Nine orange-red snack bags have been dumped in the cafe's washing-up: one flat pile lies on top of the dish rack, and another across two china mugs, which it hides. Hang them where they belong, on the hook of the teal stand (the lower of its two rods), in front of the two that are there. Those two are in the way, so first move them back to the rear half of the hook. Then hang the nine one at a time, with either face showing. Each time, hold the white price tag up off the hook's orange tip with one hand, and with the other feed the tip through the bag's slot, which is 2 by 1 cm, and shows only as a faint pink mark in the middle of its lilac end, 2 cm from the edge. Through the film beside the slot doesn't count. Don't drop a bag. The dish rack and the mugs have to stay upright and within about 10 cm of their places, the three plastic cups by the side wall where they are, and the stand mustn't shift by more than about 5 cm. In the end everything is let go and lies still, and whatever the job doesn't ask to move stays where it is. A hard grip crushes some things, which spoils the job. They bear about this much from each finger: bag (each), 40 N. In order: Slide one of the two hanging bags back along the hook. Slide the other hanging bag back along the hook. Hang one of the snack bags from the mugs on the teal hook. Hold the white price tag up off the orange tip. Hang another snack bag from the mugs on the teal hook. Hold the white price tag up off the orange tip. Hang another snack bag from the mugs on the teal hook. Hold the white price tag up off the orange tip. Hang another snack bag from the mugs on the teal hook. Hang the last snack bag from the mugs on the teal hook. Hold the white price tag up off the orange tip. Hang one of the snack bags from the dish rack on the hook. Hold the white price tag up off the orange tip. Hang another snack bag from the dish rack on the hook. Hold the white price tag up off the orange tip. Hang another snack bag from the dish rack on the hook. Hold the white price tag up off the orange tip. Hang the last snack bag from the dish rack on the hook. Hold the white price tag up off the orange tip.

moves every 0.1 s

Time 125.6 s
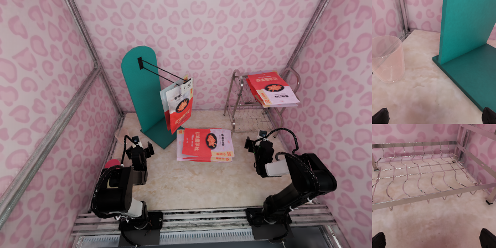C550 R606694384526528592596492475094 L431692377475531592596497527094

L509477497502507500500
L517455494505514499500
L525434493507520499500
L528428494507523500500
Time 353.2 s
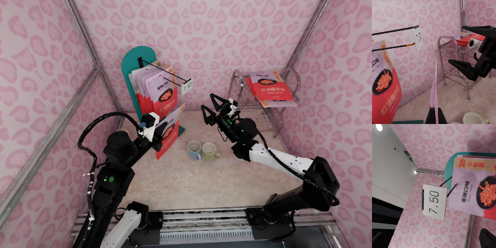C550 R519608373440458568473591532093 L480609344561499579578514439003

R484498509500495502500 L500492502492507489500
R482497511500496502500 L497492506493504489500
R482501511499496501500 L497491505494504490500
R484503509498496501500 L500493504494504491500
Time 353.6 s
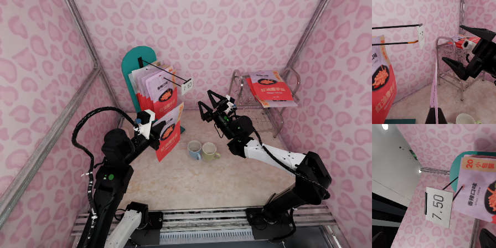C550 R516606376440454565470589535093 L478609346562500578578504438003

R485504508498496500500 L499493504495504492500
R486504507497496500500 L499492504496503492500
R485504508497496500500 L498492504496503492500
R486505507497496500500 L499491504497503493500
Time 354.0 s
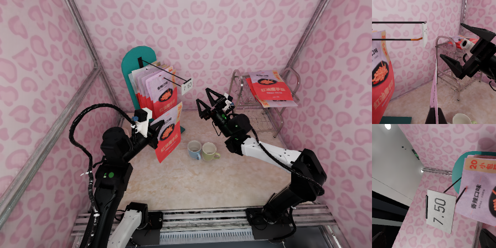C550 R514604378441451564468587537093 L477609347563501578578498437003

R487508506497496499500 L500491504498503493500
R489510504496496499500 L501491503498502494500
R490509503496496499500 L502491502499502495500
R490508503496496499500 L502492502499502495500
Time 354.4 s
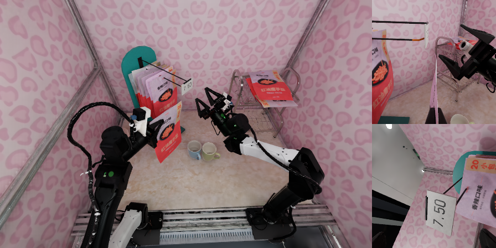C550 R514604379441451564467587537093 L476609348563500578578496437003

R490509503496496498500 L502493502499502496500
R491509503496497498500 L502493502499502496500
R494509503496498498500 L501493502500501497500
R496507503497499498500 L500495501
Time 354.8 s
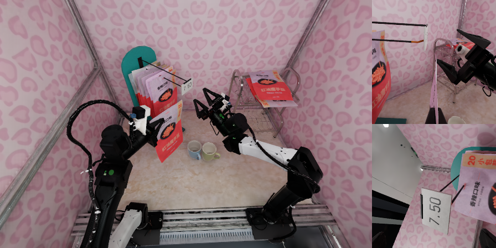C550 R512605379439453563467588534093 L477608348564499577577493436003

R498504502 L500497500
R499502501
hold
hold
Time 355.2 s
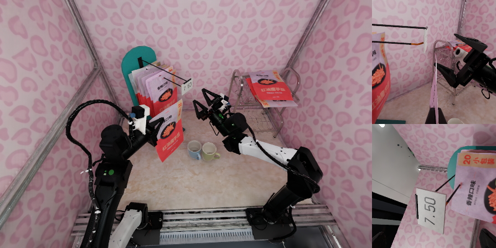C550 R511607379438454564468589532093 L477607348564498577576493436003

hold
hold
R495498506
R489498512501500501500
R484500517
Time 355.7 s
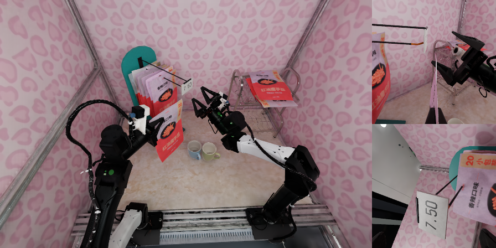C550 R509605382438453563467588533093 L477607348564498577576493436003

R482503518
R482502518501500501500
R483499517
R490488511503500503500
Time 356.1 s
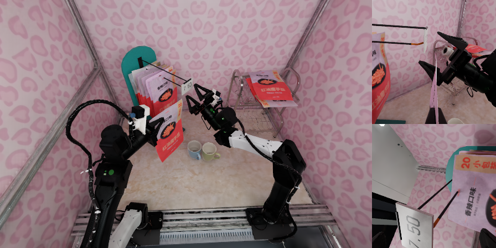C550 R503606388438453563467588534093 L477607348564498577576493436003

R497478504505500504500
R502468498507500506500
R503464496507500507500
R502467497507500506500
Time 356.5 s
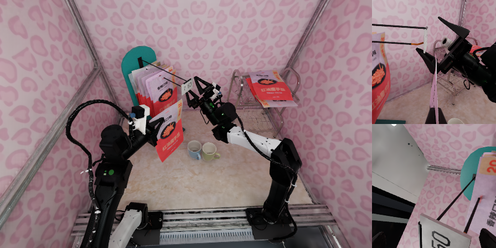C550 R503597388441446560462584539093 L477607348564498577576493436003

R501471499506500506500
R507479493504500504500
R515483486503500503500
R515486486502500502500
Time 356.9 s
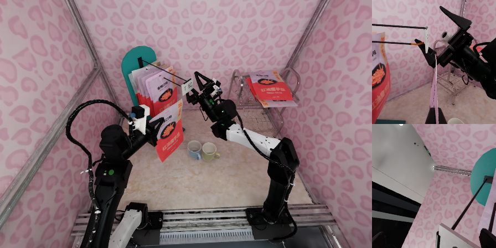C550 R503591388443441557459581542093 L477607348564498577576493436003

R520483480503500503500
R521481478503500503500
R521483478503500503500
R518485482503500502500
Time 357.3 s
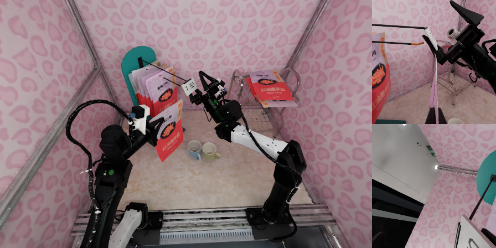C550 R507587383444440557458580543093 L477607348564498577576493436003

R516485484496501497494
R514486484489501491494
R510488488484501486488
R507490493481501483488
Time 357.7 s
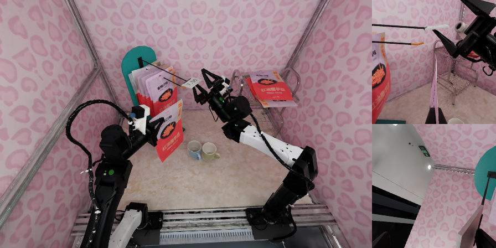C550 R509583380439449561464586536082 L477607348564498577576493436003

R503494499484501485488
R500505503486502486490
R498514504489502489493
R499513502493501492500
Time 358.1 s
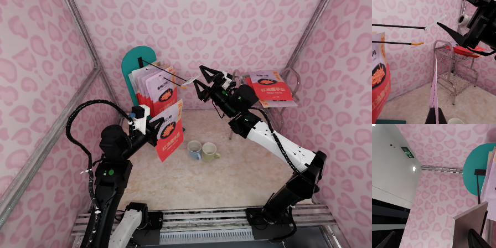C550 R509582380434464566474593524069 L477607348564498577576493436003

R502506499497502496500
R505498497
R506494496
R507492496
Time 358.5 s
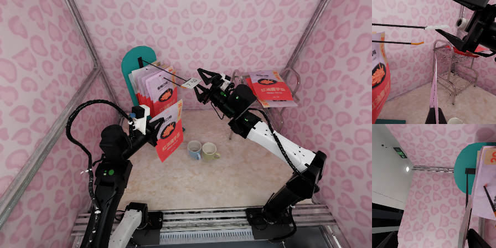C550 R508585381433469567477595521069 L477607348564498577576493436003

R507491496503502501500
R507491495
R506492496
R505494497
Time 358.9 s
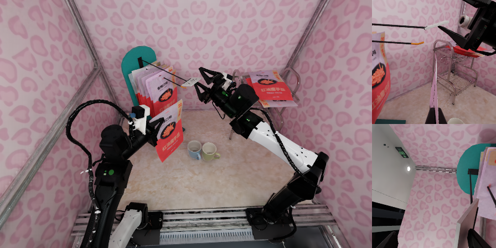C550 R509582379434467567477594523069 L477607348564498577576493436003

R502498500
R500502501
R499503502
R499504502
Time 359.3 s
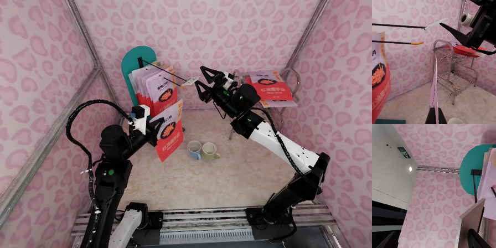C550 R510581379434466567476594524069 L477607348564498577576493436003

R498504502
R498505502
R498504502
R498504502
R498504502
R498504502
